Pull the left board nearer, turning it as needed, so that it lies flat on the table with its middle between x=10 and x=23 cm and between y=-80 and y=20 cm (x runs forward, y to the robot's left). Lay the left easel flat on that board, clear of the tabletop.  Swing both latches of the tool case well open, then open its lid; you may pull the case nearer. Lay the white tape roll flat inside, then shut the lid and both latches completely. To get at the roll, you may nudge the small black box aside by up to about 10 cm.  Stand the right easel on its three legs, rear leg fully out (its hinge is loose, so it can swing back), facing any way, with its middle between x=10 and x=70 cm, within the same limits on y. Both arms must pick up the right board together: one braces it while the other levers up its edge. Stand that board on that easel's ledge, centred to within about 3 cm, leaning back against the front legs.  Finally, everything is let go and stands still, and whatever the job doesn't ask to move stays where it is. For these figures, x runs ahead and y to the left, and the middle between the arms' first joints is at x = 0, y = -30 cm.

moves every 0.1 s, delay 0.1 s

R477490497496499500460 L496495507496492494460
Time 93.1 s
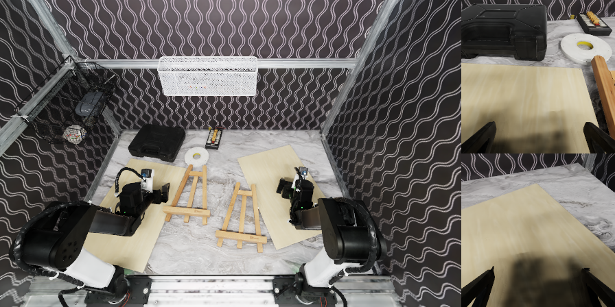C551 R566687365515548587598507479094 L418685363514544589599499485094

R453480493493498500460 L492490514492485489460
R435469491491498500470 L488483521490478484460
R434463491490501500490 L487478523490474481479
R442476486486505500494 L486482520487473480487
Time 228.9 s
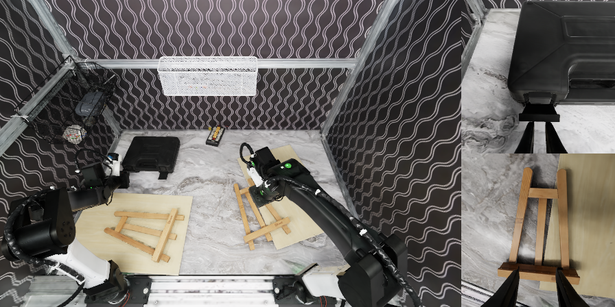C551 R522659332489597523591501541040 L380684376502560580600498499014

L501486516504501502500
L500486522504501502500
L499487528504500502500
L499489530504500502500
L500492529503500501500
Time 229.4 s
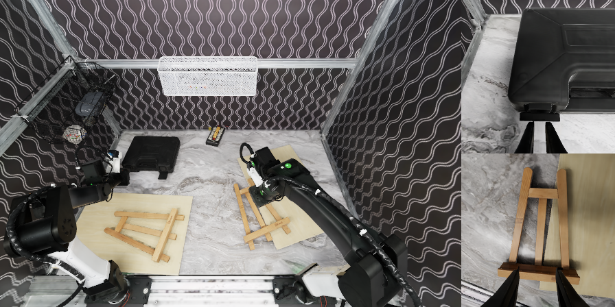C551 R522659332489597523591501541040 L380683380502559581600499498014

L500494521
L500494515
L501494509
L501495509
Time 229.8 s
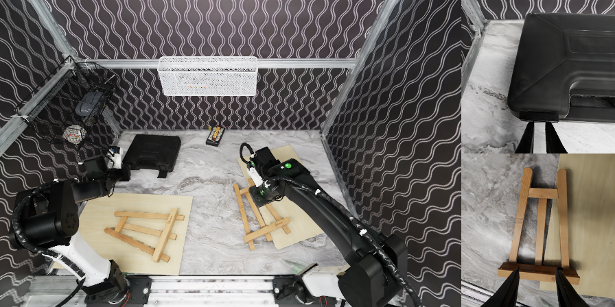C551 R522659332489597523591501541040 L379683384502559581600499498014

L501495509
L501495509
L501494496500500501500
L501493483
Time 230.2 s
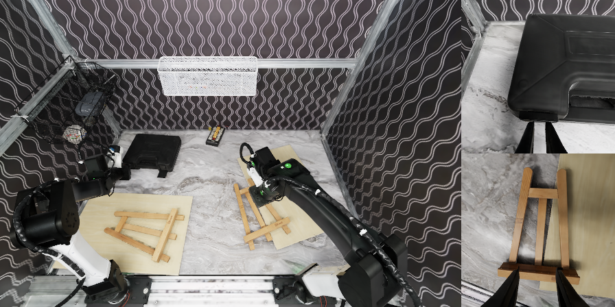C551 R522659332489597523591501541040 L379682385502558581600499498014

L500492471498500501500
L500492462497500501500
L519495470497501501540
L537501478498501500540
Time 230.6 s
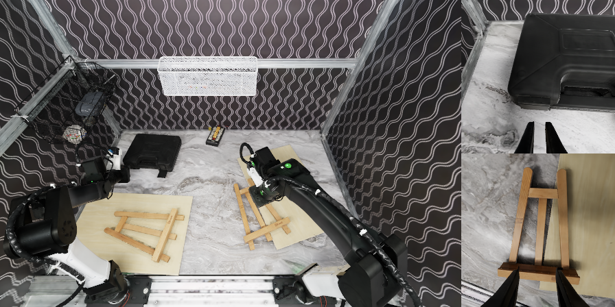C551 R522659332489597523591501541040 L381679380501558581600500499023

L551507484497501500523
L557508487498501500500
L550503490
L545499492502496500500
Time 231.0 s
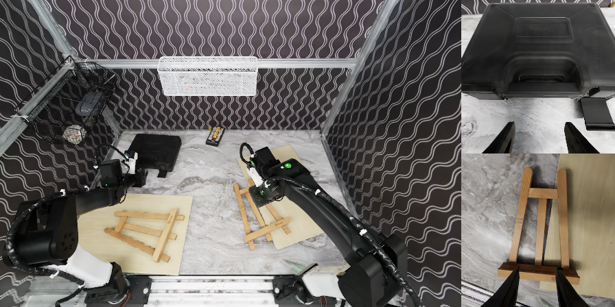C551 R522659332489597523591501541040 L399682376507561579600499492054

L544498493503495500500
L543498493503495500500
L524498494503494500500
L504498495502494500500
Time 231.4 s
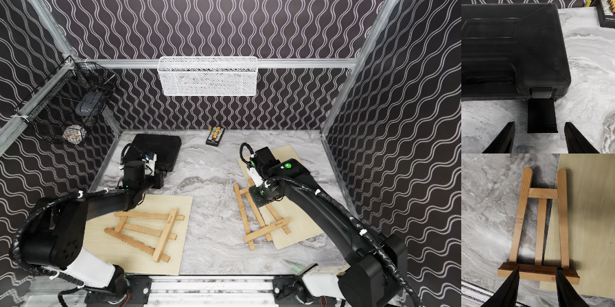C551 R522659332489597523591501541040 L419682375510560579599499489054

L490500495501493501500
L487502495500494501500
L489503494500496501500
L490503494500497501500
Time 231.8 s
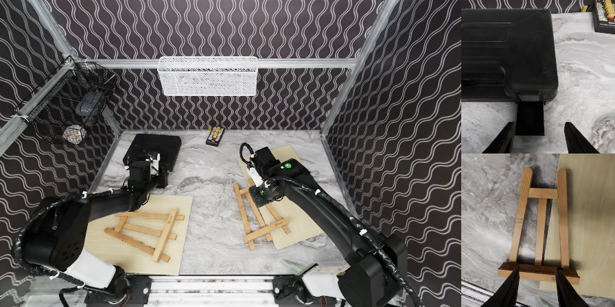C551 R522659332489597523591501541040 L420681375507559581600499492054

L492501495
L495497498
L498495500
L499497500
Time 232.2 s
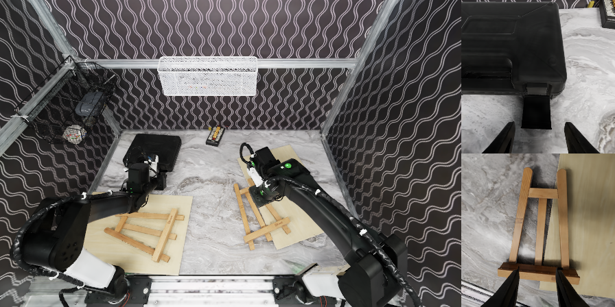C551 R522659332489597523591501541040 L418682373505559580600500494054

hold
hold
hold
hold
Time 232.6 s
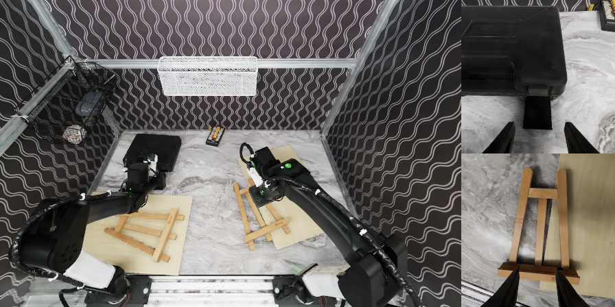C551 R522659332489597523591501541040 L418682373505559581600500494054

hold
L502500509508502499500
L503500519517504499500
L501515518515504499500
L500531513509504500500
L501525509506504500500
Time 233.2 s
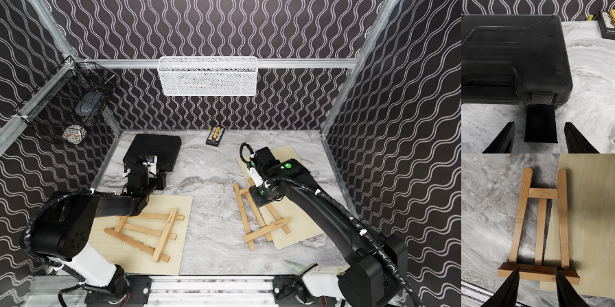C551 R522659332489597523591501541040 L417686376505551586600500494054

L503515509505504500500
L505509509504504500500
L505511507502503500500
L504512504
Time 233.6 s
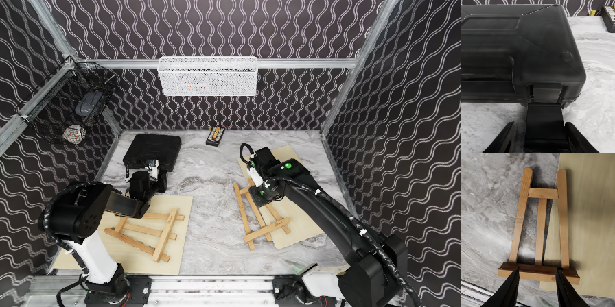C551 R522659332489597523591501541040 L416691378506548588600500493054

L504509503
L504505503
L504505503
L504506503499503500473
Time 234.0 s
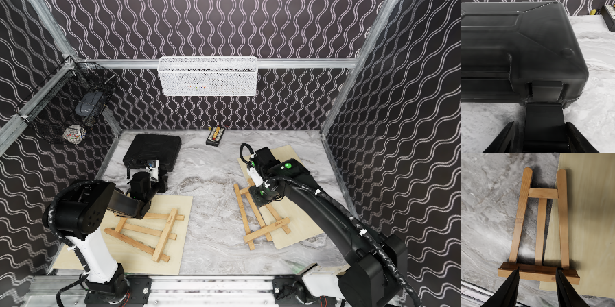C551 R522659332489597523591501541040 L416692378506547588600500493054

L504507502499503500473
L503506502499502500485
L501506502499501501489
L500506501498501501489
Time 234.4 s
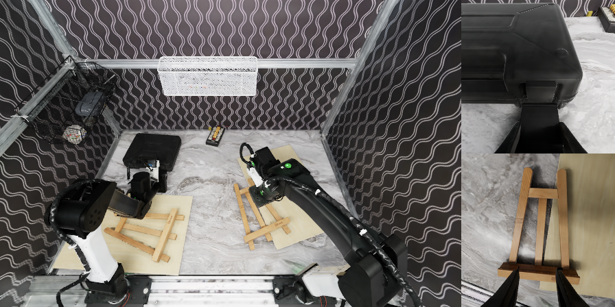C551 R522659332489597523591501541040 L417692379508546588600499491039

L500506499498501501489
L500506498
L500505497
L500514490488500502490
L499523482478500503490
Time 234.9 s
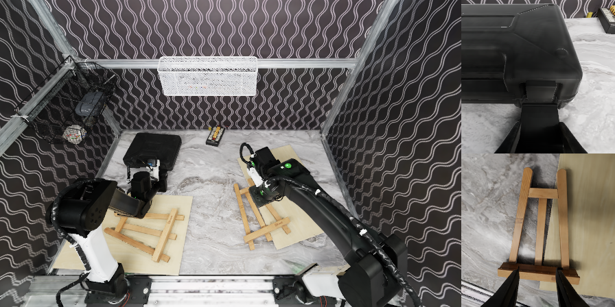C551 R522659332489597523591501541040 L417692380509546589600499491039

L498522479471500504490
L498520475468500504490
L497519474466500504490
L497517473465500504490
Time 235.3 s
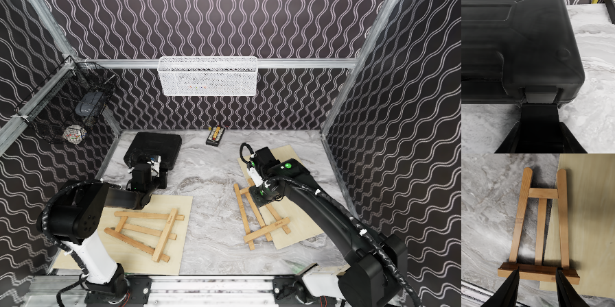C551 R522659332489597523591501541040 L417691381508559581600499491039

L497515472465500504490
L497513471465500504490
L497512470465500504490
L497511471465500504490
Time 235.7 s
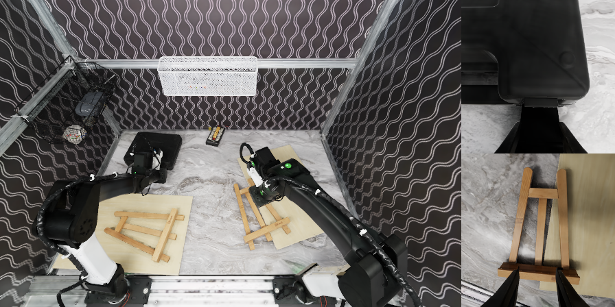C551 R522659332489597523591501541040 L417690381506577564600499491039

L497509472465500504490
L497508472466500504490
L497507471466500504490
L497505471466500504490
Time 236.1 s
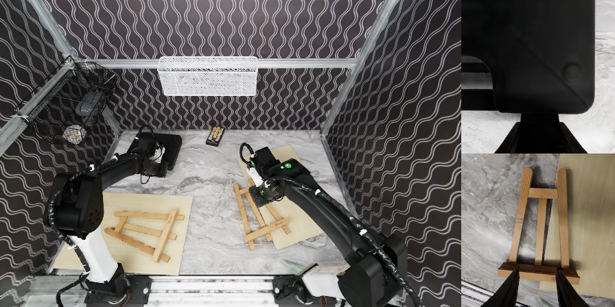C551 R522659332489597523591501541040 L418689381504591542600500491039

L498502482471500503490
L499499493476500503490
L499501492483500502490
L499502491490500501490
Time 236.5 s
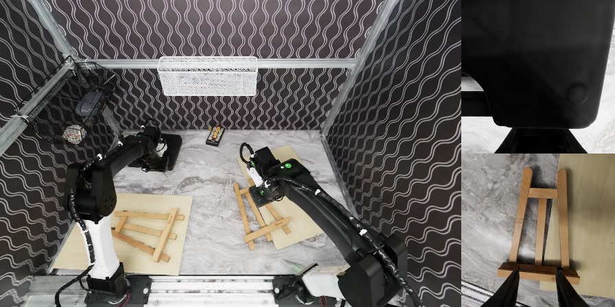C551 R522659332489597523591501541040 L418688381502598520600500491039

L499502490495500501490
L499502490496500501490
L499502491496500501515
L499502492496500501515
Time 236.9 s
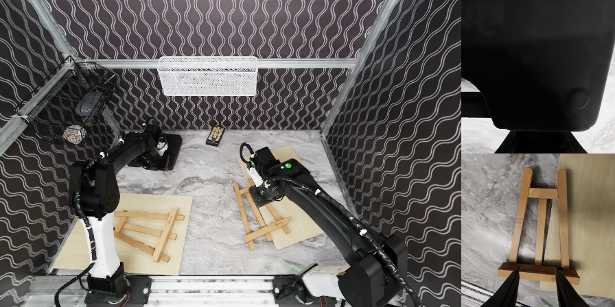C551 R522659332489597523591501541040 L418687382501599517600500490040

L499502492497499500512
L499500498
hold
hold
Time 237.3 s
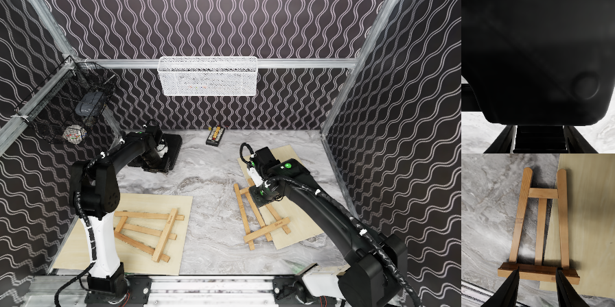C551 R522659332489597523591501541040 L417688379501599512599501489053

L500501496510499499500
L499504491520499498500
L499501490529499497500
L501486505539499496500
L502482518543499496500
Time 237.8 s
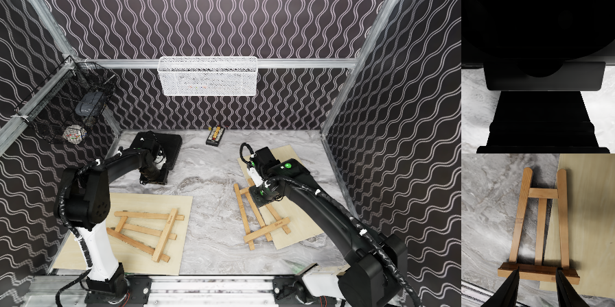C551 R522659332489597523591501541040 L416696368502598520599500489053

L503481525544499496500
L504481529543499496500
L504480532543499496500
L504480532542499496500
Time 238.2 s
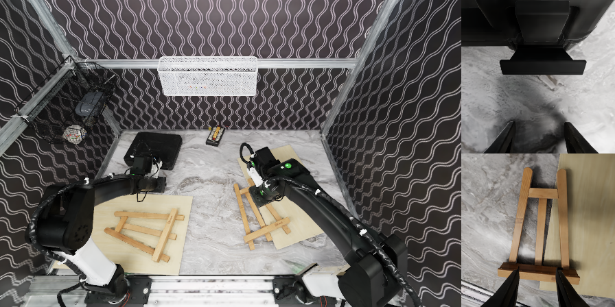C551 R522659332489597523591501541040 L416695368505585552599500490053

L503480529541499496500
L503480523531499497461
L502480520522499498461
L502481516514499498478
